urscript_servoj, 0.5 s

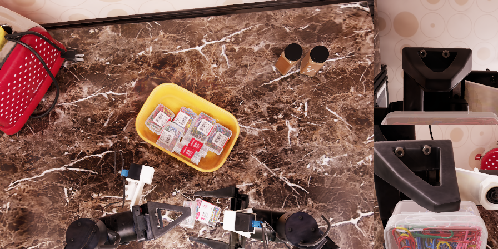R joints 44 77 21 55 -38 0, 212 -1 219, 23 97 0, 97 -23 -2, 76. L joints -30 78 23 54 54 -90, 221 28 223, 12 -99 -1, 3 0 100, 68. Camera 232 16 951, 22 -2 -98, -11 -99 -1
servoj([0.7760, 1.3460, 0.3705, 0.9617, -0.6552, -0.0015]) # right
rq_move(37) # right
servoj([-0.5200, 1.3637, 0.4036, 0.9350, 0.9489, -1.5736]) # left
rq_move(60) # left

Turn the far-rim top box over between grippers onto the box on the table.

servoj([0.8118, 1.3929, 0.4016, 1.0023, -0.6084, 0.0102]) # right
rq_move(35) # right
rq_move(90) # left
